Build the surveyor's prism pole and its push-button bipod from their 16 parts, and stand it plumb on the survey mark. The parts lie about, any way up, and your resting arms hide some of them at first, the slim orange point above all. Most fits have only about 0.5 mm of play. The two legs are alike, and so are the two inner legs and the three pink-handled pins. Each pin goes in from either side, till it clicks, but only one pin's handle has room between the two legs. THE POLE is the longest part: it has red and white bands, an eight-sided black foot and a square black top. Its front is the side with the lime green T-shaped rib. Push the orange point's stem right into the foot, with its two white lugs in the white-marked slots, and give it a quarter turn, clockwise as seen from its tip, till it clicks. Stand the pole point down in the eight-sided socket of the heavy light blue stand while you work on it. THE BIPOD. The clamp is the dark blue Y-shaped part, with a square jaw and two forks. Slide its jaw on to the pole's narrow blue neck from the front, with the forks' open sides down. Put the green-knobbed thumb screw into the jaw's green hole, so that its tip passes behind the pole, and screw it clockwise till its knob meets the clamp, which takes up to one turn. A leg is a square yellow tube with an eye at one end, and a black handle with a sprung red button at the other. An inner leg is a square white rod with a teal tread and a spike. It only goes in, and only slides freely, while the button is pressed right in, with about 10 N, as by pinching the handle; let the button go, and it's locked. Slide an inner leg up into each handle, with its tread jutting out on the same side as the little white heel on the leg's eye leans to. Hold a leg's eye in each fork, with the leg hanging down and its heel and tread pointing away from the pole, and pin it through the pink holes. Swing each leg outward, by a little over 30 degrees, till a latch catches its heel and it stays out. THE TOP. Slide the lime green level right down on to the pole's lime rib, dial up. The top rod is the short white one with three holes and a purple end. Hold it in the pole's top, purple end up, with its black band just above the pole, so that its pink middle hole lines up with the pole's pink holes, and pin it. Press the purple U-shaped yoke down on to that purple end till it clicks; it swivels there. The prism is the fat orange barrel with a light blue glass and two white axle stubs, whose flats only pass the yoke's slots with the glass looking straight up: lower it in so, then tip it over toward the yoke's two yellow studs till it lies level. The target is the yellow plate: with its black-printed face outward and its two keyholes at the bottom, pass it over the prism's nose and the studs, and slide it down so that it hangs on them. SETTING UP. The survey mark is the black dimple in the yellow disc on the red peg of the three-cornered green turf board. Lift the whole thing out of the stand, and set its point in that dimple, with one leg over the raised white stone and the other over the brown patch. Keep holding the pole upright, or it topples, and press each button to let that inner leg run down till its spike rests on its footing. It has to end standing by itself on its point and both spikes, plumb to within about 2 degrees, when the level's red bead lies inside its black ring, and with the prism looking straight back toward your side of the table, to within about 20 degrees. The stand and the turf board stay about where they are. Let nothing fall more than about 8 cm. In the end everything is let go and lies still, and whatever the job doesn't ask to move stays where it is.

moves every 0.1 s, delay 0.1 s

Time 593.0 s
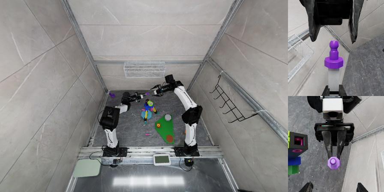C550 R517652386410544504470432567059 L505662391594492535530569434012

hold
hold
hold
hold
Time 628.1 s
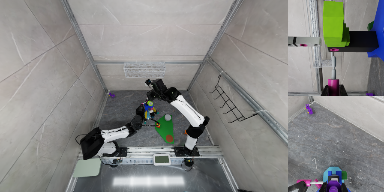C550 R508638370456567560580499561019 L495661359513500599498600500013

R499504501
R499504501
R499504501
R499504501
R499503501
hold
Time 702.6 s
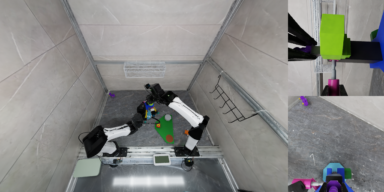C550 R508651370459571558581500558019 L498660363518498598501600502013

R499507503 L497502499
R501508504 L498500499
R501508503 L498500500
R501508504
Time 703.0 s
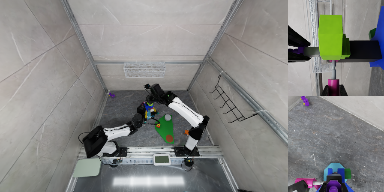C550 R508651370458570558581501558019 L498661362518499598499600501013

R501507504
R501507503
R501507503
R501507503
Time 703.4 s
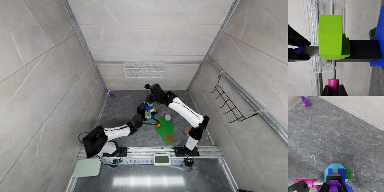C550 R507651370458570558582501558019 L497661362517499598499600501013

R501507503
R501507503
R500507502
R500506502
R500506501
R500506501
R500506500
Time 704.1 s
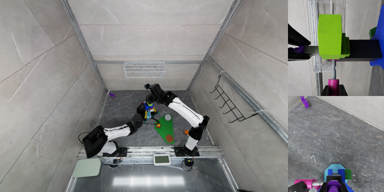C550 R507651370458570558582502557019 L497661363517499599499600501013

R500506500
R500506500
R500506500
R500506500
R501506500
R501506500
R501505499
R500505499
R500504499 L502500501
R501504499 L502500502
R501503499 L503500503500501499490
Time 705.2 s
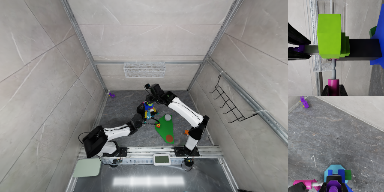C550 R507651371458569559582502557019 L497661363516499599499600501013

R501503498 L504500503
R501502498499499499490 L505500503500502498490
R502501498 L505499502
R502500498 L505499502
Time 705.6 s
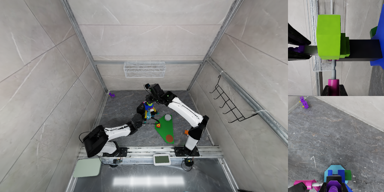C550 R507651371458569559582502557019 L497661363516498599499600502013

R501500497 L505499501
R501499496 L505499502
R501498497499499500490 L505499502
R502498497 L505499501
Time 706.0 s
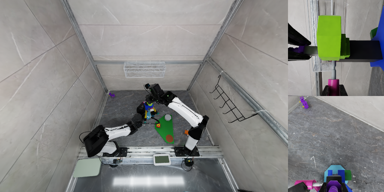C550 R507651371458569559582502557019 L497661363517498599500600502013

R502497497 L504499501
R501497496 L503499501
R501497496 L503499501
R501497496 L503499501
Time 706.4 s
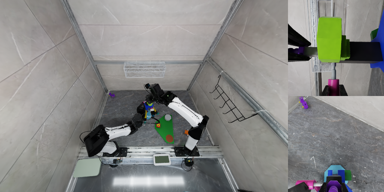C550 R507651371458569559583502556019 L498661364517498599501600502013

R501497496 L503499500
R501497496 L502499500
R501497496 L502499500
R501497496
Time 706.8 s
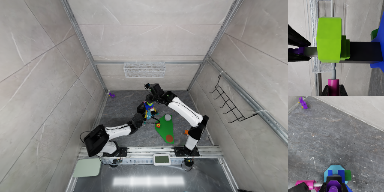C550 R507651372459569559583502556019 L498661364517499599500600501013

R501497496
R501498496
R502499497
R502499497
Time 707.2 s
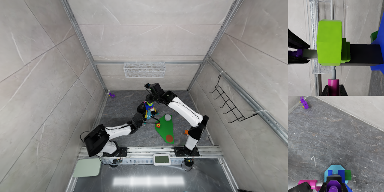C550 R507651371458569558582502557019 L498661364518499598500600501013

R502499497
R502499498
R502499498
R502499498
R502499498
R502499498
R502499498
R502499498
R502499498
R502499498
R502499498
R502499498
R502499498
R501499498
R501499499
R501500499
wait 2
L500500500
L501500500
L503500500500500501490
L504500501
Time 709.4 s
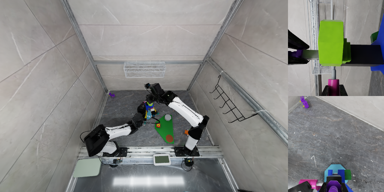C550 R508650371458570558582502557019 L499661364519499598500600501013

L505499501
R499500500 L507499502
L508499504
L509499505
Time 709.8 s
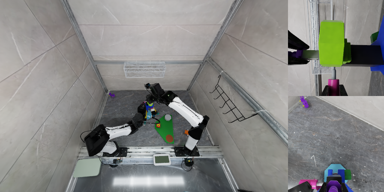C550 R508650371458570558582502557019 L500661364518499598500600501013

R498501500 L509499505
R497501499 L510500505
R497501498 L510500505
R497501498 L511500505
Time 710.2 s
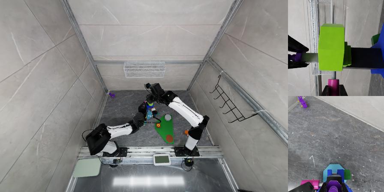C550 R508650371459570559583501556019 L501661365518499598500600501013

R497501498 L510500504500502501490
R497501499 L510500504
R497501499 L511500504500503501490
R497501499 L512500504500503501490
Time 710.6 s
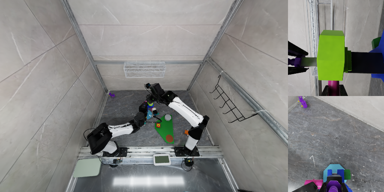C550 R508650371459570559583501556019 L502661366517499598500600501013

R497501498 L512499504500504501490
R497501498 L513499504500504501490
R497501498 L513499503500504501490
R497500498 L513499503500504501490
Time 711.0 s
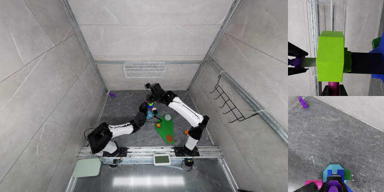C550 R508650371459570559583501556019 L502661366516499599500600501013

R500500500500500500490 L500500500500500500490
R500500500500500500490 L500500500
hold
hold
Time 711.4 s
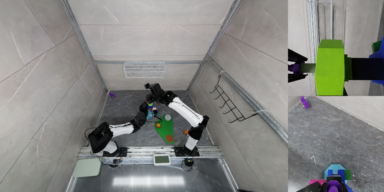C550 R507650371458570558582502557019 L503661366517499599500600501013

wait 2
R502501502 L500500498
R502502503 L499499497
R502502503500501500536 L500499497500501500515
R502502503500501500535 L500500498500501500515
R503502504500501499528 L500500498500501500513
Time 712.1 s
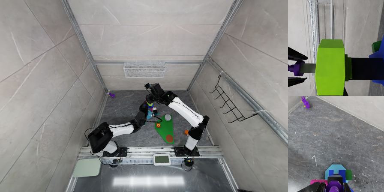C550 R506649370455569557581504559052 L503661366517499599500600501026

R507505506500503498500 L500500498
R508507508500504496500 L500500498
R508507508500504496500 L499500498
R507507506500503497500
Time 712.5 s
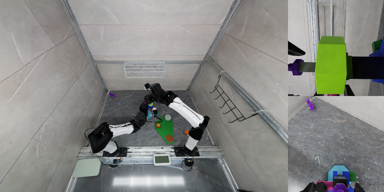C550 R506649369454568557580505559053 L502661366517499599500600501027

R506505503500503497500 L499500497
R507503501499502497500 L500500496
R508499497 L499501492
R509496494 L499501488
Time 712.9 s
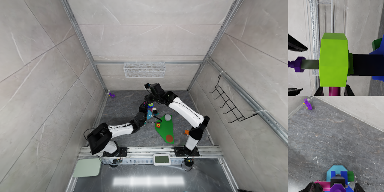C550 R507649370456569557581503558053 L502661365518498598501600501027

R511489490 L496502483
R514482486 L494501479
R515476483 L482502483498496498500
R516473483 L472502489497493496500
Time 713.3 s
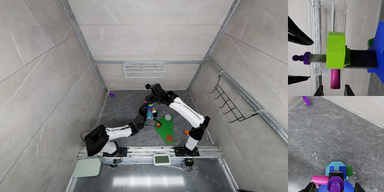C550 R509649368458571556581503558053 L502660359519498598502600502027

R512478488 L461504501495490494540
R508487492 L456507509494489492540
R504494495 L457509515493490492540
R503497496 L457512517492490492525
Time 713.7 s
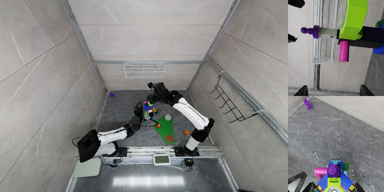C550 R512644365457570558582503557053 L488658358509499600512599500075

R502496497 L459513517492491491516
R502496497 L461514517492493491500
R501496497 L462517519492494491500
R500497498 L465520521491496491500
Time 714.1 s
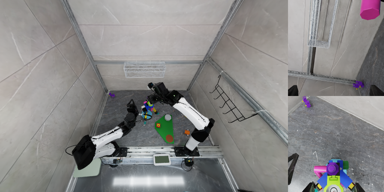C550 R512644365458570557582503557053 L474659364498503600523597498091

R500498498 L468521521491498491500
R500497499 L472524523491500491500
L475525524492502490500
L477526526492504490500
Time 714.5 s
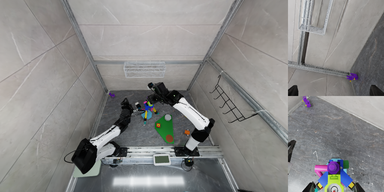C550 R512643364458570557582503557053 L461663371492509599533594494091

L479530529491504489500
L479529530491505488500
L480526530492505488500
L479519531493504486500
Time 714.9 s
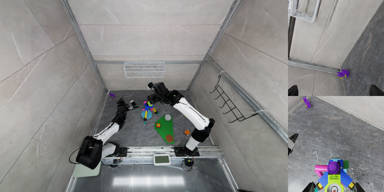C550 R512643364458570557582503557053 L450674378493520598543589484091

L480513533495503486500
L479510534496503485500
L478513533495502485500
L476514533495502484500
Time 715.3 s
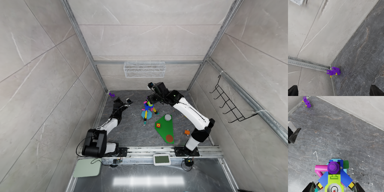C550 R512643364458570557582503557053 L441680387495528596554581479091

L476514533495501484500
L475516532495501484500
L475519532494501483500
L475520531493500484500
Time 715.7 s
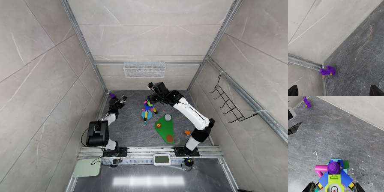C550 R512643364458570557582503557053 L432685396498533594567571477091

L474520531493500483500
L474521530493499483500
L475521527493499483500
L474524527493498482500
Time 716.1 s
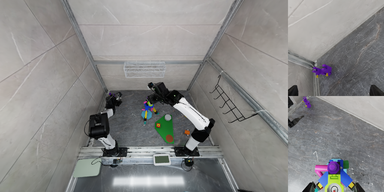C550 R512643364458570557582503557053 L423690405500539592578558475091

L473525527493498482500
L475524525493498483500
L474525525493498482500
L473525526493498481500
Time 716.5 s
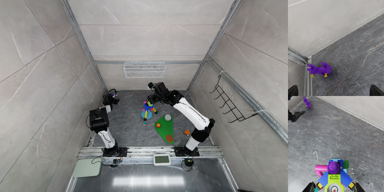C550 R512643364458570557582503557053 L414695413503543590587543476091

L476523524493498483500
L474526523493497482500
L476527521493497481500
L477526520493497482500
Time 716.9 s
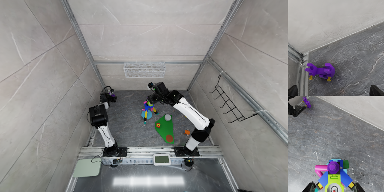C550 R512643364458570557582503557053 L406700421507545589594528479091

L479526517493497484500
L482523513494498486500
L485521512495499488500
L487520509495499489500
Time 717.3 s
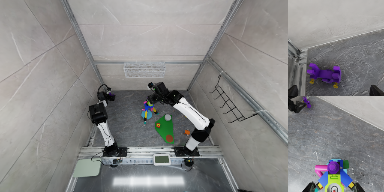C550 R512643364458570557582503557053 L400704427509547588597514482091

L488519508495499491500
L491518506496500492500
L491517505496500493500
L491517504496500494500
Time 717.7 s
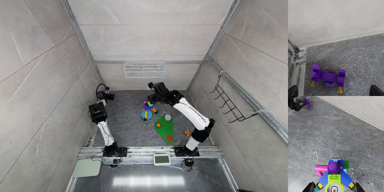C550 R512643364458570557582503557053 L398705429511548587598508483091

L490517505496500494500
L490517505497499494500
L491516503497500495500
L494516501497500497500
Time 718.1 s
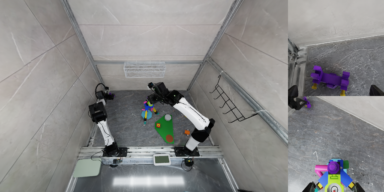C550 R512643364458570557582503557053 L396706430512548587599503485091

L495514500497501498500
L495512501
L495512501
L495512501
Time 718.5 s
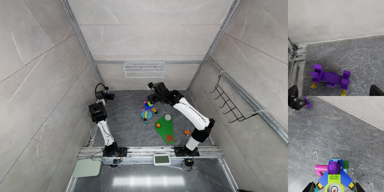C550 R512643364458570557582503557053 L396707431513549586599502484091

L496513499
L498510498
L499503500
L500498501
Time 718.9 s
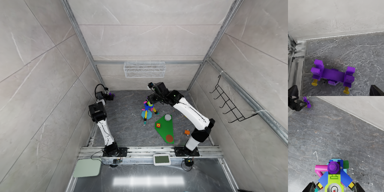C550 R512643364458570557582503557053 L395711430514551585599499485091

L500497501
hold
hold
hold
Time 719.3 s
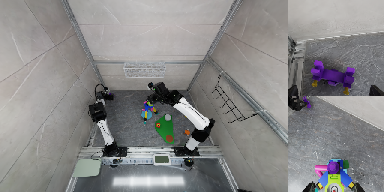C550 R512643364458570557582503557053 L395710430514551585599500484091

L501506505
L503512510
L503518515
L502519516
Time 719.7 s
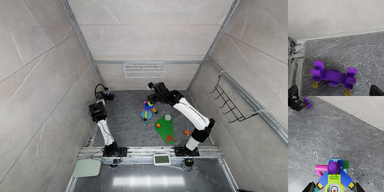C550 R512643364458570558582503557053 L394713432514551585599499484091

L502515515
L504506513
L504501513503500501500
L504500513503499501500
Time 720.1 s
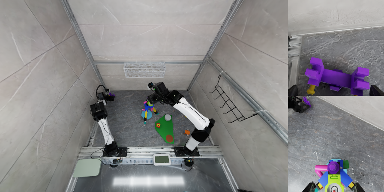C550 R512643364458570558582503557053 L394719434515552584599499483091

L503502513503499501500
L504504511
L505505510
L504504510
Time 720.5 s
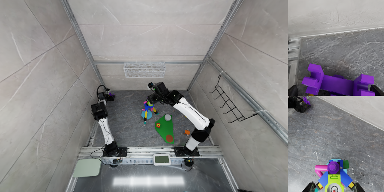C550 R512643364458570558582503557053 L394720436515551584598499483091

L504502510
L503499509
L503498507
L502497506
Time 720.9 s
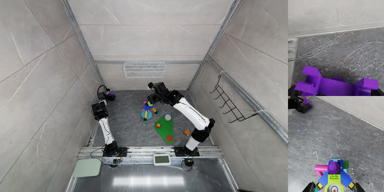C550 R512643364458570558582503557053 L395722437515551584598499482091

L503497506
L503497506
L502498505
L501499503
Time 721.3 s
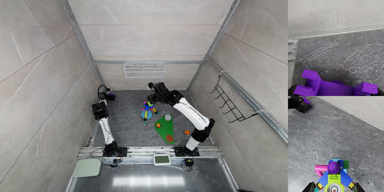C550 R512643364458570558582503557053 L395721438515551585599500483091

hold
hold
hold
hold
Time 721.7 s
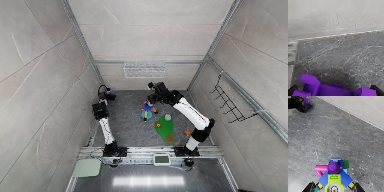C550 R512643364458570558582503557053 L395721439514550585599500484091

hold
L500500499500500500460
L500500499500500500460
L500500499500500500460
L500501499500500500460
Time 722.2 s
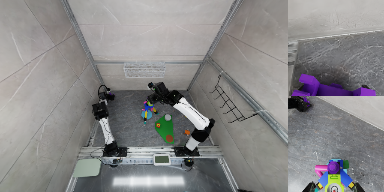C550 R512643364458570558582503557053 L395721439514550586599500484069

L500501499500500500460
L500500499500500500460
R501500500502501501500 L501496500
R502501500503501503500 L502490501
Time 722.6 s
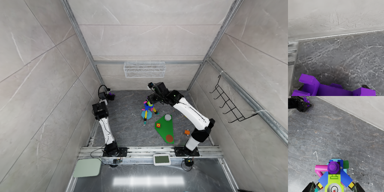C550 R512643364458570558582503557053 L395721439514550586599500484069

R503502497506501506500 L503478499
R503502496509502509500 L504465498
R502501496513503512500 L512454493500502500490
R500498498515503514500 L520443488501503501490
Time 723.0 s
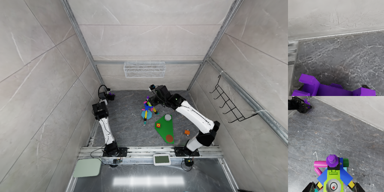C550 R515646361455564561582503557053 L396721438514552585599499484069

R498494502514503514500 L521442488502503501490
R497492505514503514500 L527443485503504502490
R497492504514503515500 L530450482503504502490
R498496501514503514500 L533458476501504501490
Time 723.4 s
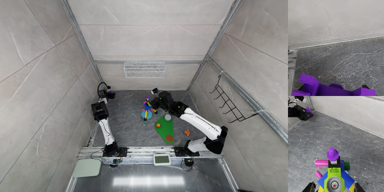C550 R516647359449551569582506556053 L402708434516550585598500481069

R499495500514503515500 L535456476502504502490
R499492500514503516500 L534452477503504502490
R500492500514504517500 L534451476503504502490
R499491502510503513500 L523460483503503502490
